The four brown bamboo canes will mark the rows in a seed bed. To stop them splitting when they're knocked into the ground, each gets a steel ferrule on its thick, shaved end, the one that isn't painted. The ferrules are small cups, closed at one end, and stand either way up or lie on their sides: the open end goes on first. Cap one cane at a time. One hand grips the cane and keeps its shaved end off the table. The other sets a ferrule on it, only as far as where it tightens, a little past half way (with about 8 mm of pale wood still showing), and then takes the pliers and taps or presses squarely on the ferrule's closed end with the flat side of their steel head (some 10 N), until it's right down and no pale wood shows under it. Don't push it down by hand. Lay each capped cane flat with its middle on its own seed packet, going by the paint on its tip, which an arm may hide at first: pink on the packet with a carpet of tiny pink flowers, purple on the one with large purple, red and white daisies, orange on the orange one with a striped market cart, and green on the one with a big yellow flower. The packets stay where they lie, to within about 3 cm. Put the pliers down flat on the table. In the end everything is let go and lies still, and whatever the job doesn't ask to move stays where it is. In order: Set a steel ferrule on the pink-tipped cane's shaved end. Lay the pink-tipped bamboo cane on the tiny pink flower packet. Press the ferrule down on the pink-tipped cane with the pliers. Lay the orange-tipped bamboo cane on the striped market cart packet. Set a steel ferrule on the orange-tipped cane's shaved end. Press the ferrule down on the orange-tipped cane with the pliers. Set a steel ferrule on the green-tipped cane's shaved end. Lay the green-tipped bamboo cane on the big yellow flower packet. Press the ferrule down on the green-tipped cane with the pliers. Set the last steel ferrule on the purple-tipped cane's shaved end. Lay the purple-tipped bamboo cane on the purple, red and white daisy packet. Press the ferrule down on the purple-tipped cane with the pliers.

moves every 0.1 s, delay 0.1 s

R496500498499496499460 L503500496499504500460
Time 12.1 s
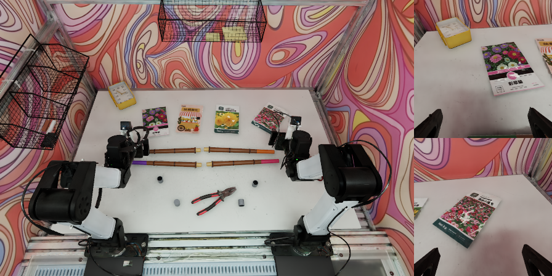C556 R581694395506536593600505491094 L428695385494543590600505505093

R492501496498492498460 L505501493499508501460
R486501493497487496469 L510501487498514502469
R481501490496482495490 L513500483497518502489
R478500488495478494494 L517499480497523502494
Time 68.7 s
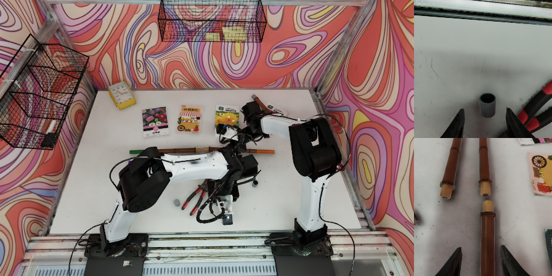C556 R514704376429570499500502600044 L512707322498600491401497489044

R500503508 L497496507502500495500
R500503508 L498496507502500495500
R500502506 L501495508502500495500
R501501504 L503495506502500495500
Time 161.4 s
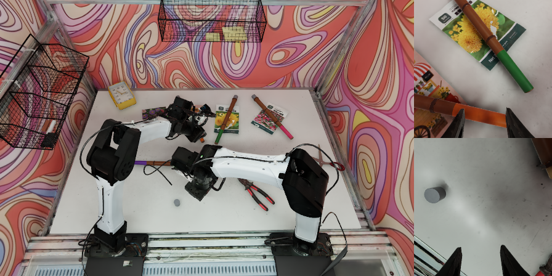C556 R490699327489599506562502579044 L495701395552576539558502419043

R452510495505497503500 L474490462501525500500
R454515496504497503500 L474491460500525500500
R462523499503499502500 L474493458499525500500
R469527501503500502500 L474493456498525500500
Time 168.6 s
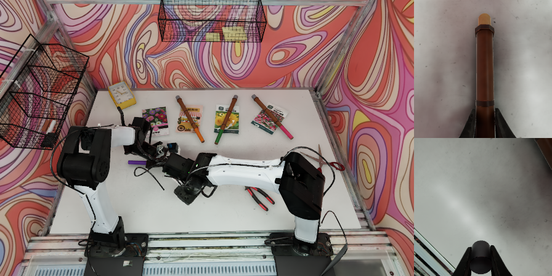C556 R485698326473596509565512575021 L465711362562579500498501400018

R517468523500510529490 L506445501500500495490
R515465523501509530490 L510442500499500492490
R513463525501509530490 L519447497497500485490
R514463526501509530490 L528450496496500478490
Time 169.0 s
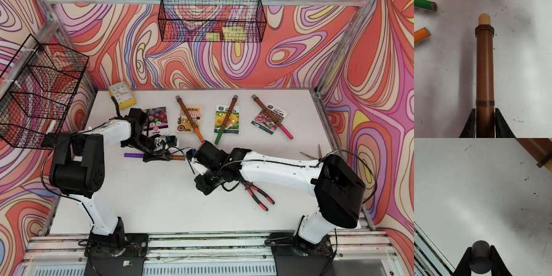C556 R495692333453588511569529566021 L465699364562578502499504400018

R514462527502508529490 L535456497495500471490
R515462526502508529490 L540459499496500468490
R514460526502507528490 L542460502498500466490
R514460526502506528490 L541464502498500466490
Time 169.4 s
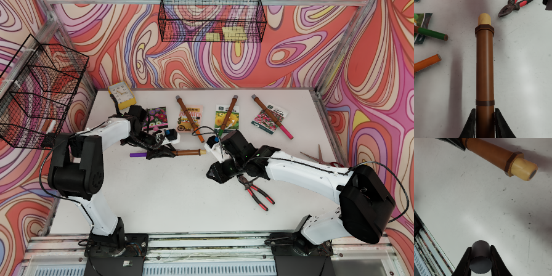C556 R503686341436575517569546556021 L473692364577564502501502400018

R513459527502506527490 L535467501499500470490
R513459527503506527490 L530468503499501473490
R513458527503505526490 L521470504500501479490
R514457527504505526490 L515472504501502484490
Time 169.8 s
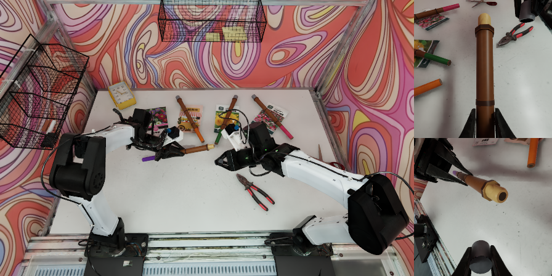C556 R510678351424560523563562547021 L481689364587549502503499400018

R514457526504505525490 L510477501501502488490
R513459523504504523490 L508481498500503490490
R508463517505502519490 L507482497500503491490
R504466516505502518490 L507482497500503491490
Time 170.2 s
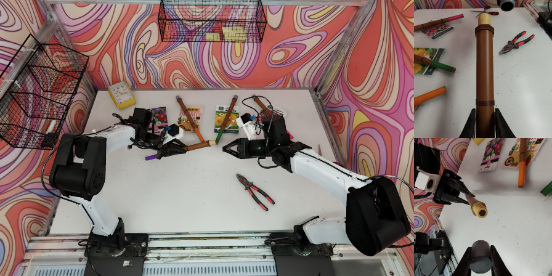C556 R515671360416545530554574541021 L482688365589545503504500400018

R502471514505502516490 L506483497500503492490
R502475515504502515490 L505486498501503493490
R501480512504501511490 L503489499501502496490
R497486508504500508490 L502492501501501497490
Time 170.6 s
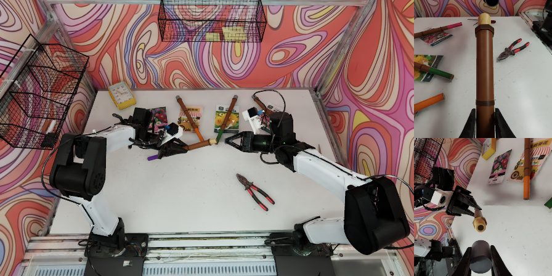C556 R516666363412535533546580539021 L484685364592540501502498400018

R493489504505500506490 L501494502
R492492503504500504490 L500496502
R491494504504500504490 L500497502
R491494505505500503490
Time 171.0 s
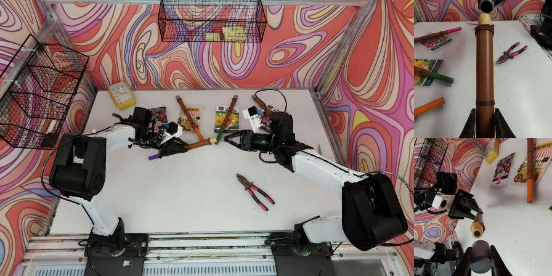C556 R514666364411532532543581539021 L484684364593538501501499400018

R492494506505501503490
R495493505505501502490
R498492505505501502490
R499492504505501502490
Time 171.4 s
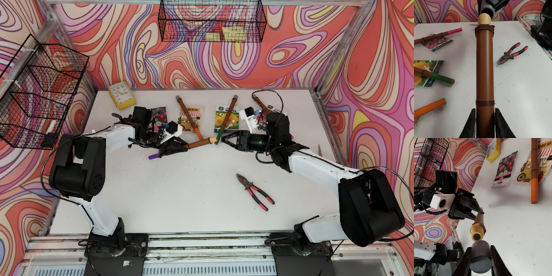C556 R512667364411531532542582539021 L484683364593538501501500400018

R500492504505501502490
R500493504504501501490
R500493504504501501490
R500493503504501501490
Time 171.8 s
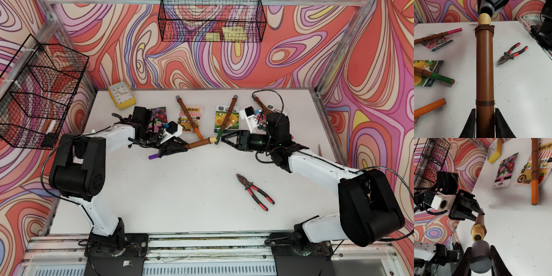C556 R512666364410530533542581540021 L484683364593538501501500400018

R500494503503501501490
R500496502
R500498500
hold
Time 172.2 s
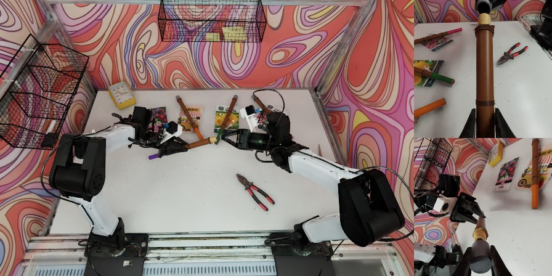C556 R512665365411529534542581542021 L484683364593538501501500400018

hold
hold
R499500498501502501490
R499501497503505503490
R498500497505508504490
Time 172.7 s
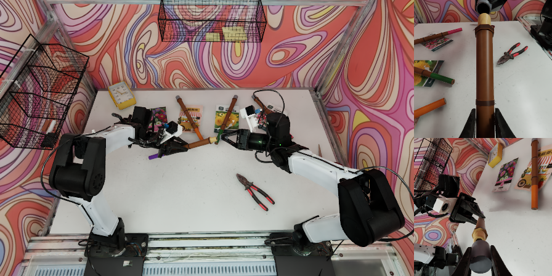C556 R512666364411529535542581541021 L484683364593538501501500400018

R498496498507511506490
R498491502509513508490
R499489503510514509490
R500488505510514508490
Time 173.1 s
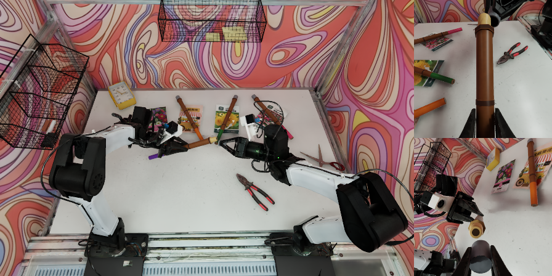C556 R511669361413524543542581540021 L484683364592538501501500400018

R501486506510513508490
R500486508509510506490
R498488509507507505490
R498491509505505503490
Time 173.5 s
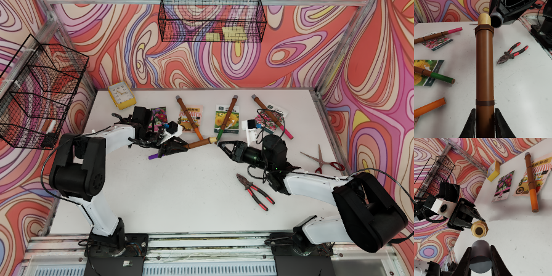C556 R510667362416516552542581542021 L484683364592538501501500400018

R497497508502503502490
R497499507
R497499506
R498498505
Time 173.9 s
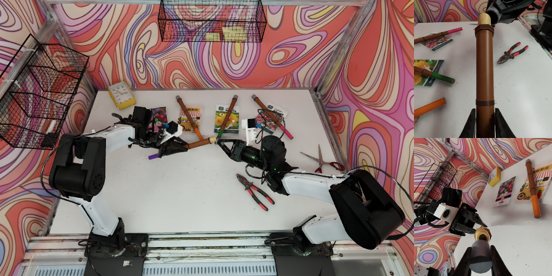C556 R509667363417515554542581542021 L484683364592538501501500400018

R498497505
R499497505
R499497505
R499497504
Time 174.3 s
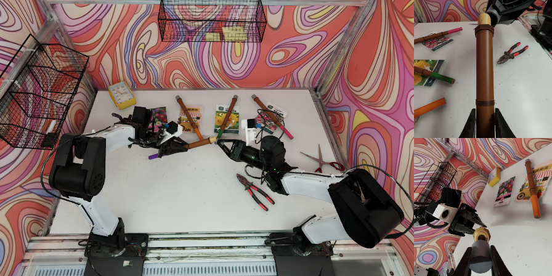C556 R509668363417515554542581541021 L484683364592538501501500400018

R499495504
R499496502
R500498501
hold
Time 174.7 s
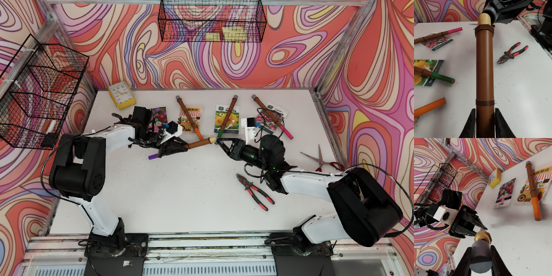C556 R509666364418513555541581542021 L484683364592538501501500400018

hold
R500502501
R500503501
R500502503
R499499504
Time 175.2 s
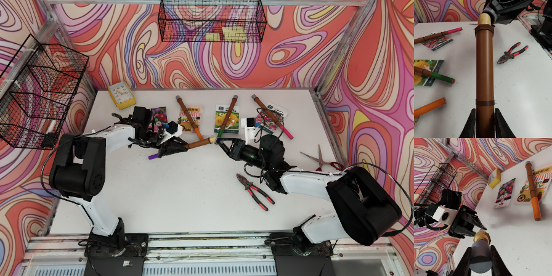C556 R509667364418514555542581542021 L484683364592538501501500400018

R499498505
R498497505500498499490
R498498505497493496490
R498498504495489494490
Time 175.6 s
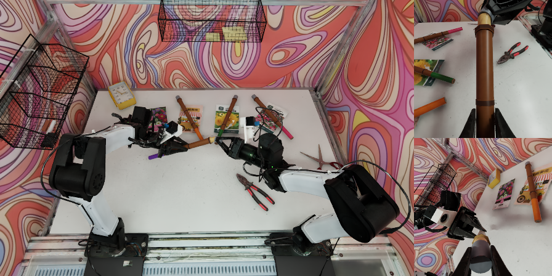C556 R508667366417515554542581541021 L484683365592538501502499400018

R498499502493484491490
R497500500492482490490 L501501497
R497502498491480489490 L501502496
R497503496491479489490 L501502496
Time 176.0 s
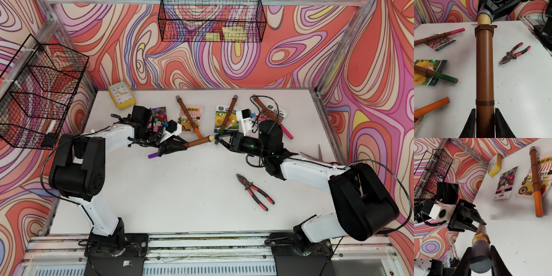C556 R507667367412527539542581540021 L483683366593538503503501400018

R496504494491479489490 L502502495
R496505492492479489490 L502502495
R497504491495484492490 L502501495
R498504491498490496490 L502501495
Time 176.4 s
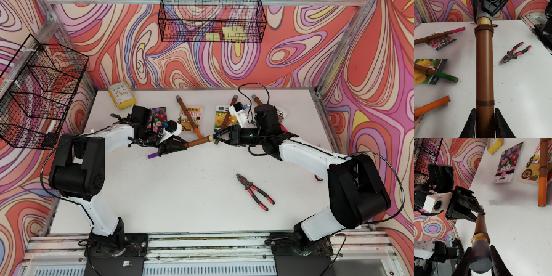C556 R505668367410539520544581540021 L483683366592538503503500400018

R500503491500494498490 L503501496
R500501494500496500490 L502500498
R501500496500497500490
R501499497
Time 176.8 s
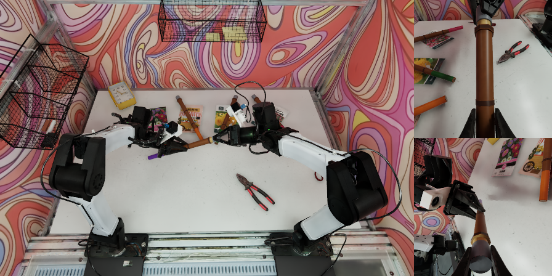C556 R506669366410540517544580540021 L483684365592539502502500400018

R500499497
R500499497
R500499498
R500499498
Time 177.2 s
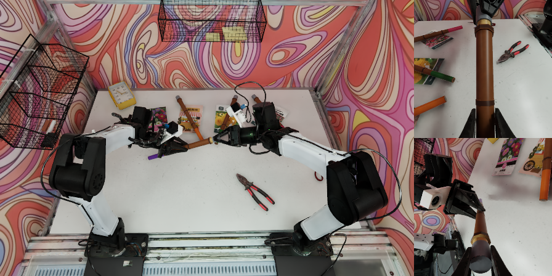C556 R506669365410541516544580541021 L484684364592539501502499400018

hold
hold
hold
hold
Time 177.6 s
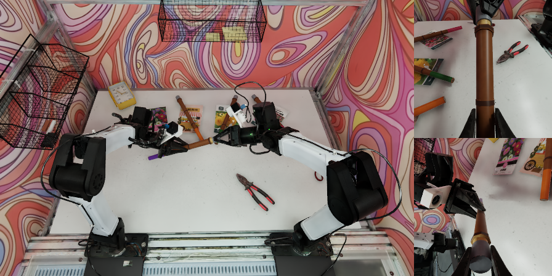C556 R506669365410540516543580541021 L484684364592539501501499400018

hold
hold
R500500500500500500536
R500500500500500500536
R501500500500500500529
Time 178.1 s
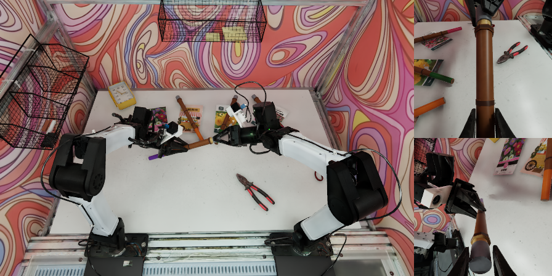C556 R506668365410540516543580542055 L484683364593538500500499400018

R502501499 L498501503
R506499499 L497501503
R510497498499500498500 L497502503
R517494496499499496500 L498502502
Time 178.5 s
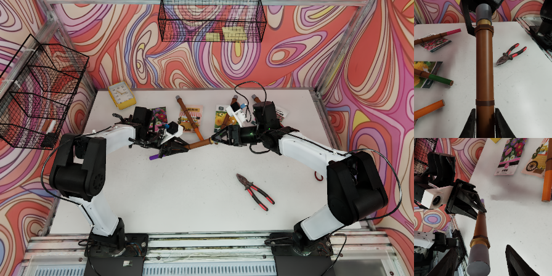C556 R506668365410540515542580542056 L485683364593537500500499400018

R523491495499499495500 L499502501
R526494490499498492510 L499502501
R526498485499497489510 L499502501
R523510479498495483506 L499502501
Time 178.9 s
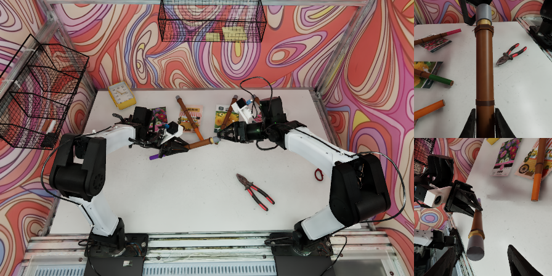C556 R512665366412545516547577544065 L485683364593537500500500400018

R522521476497494479500 L499502501
R523530474496494475500 L499502501
R524535473496494472500 L499502501
R524537473496494470500
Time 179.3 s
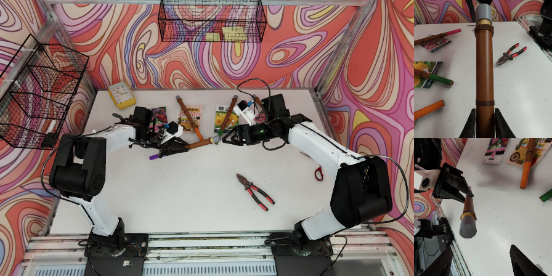C556 R518670362421560511557567548066 L485683364593538500500500400018

R524538473497493470500
R524539473496493469500
R526539474496494469500
R526538474496494469500
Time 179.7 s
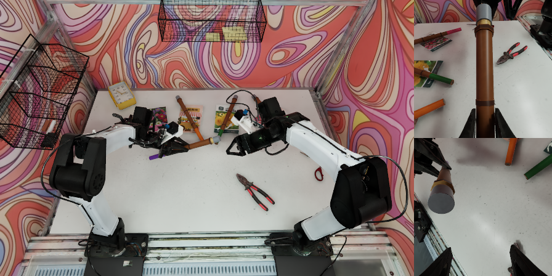C556 R523679356438578506568550553066 L484684364592538500501500400018

R527538475496494468500
R529538475496495468500
R531539474496495468500
R532539473496495467500
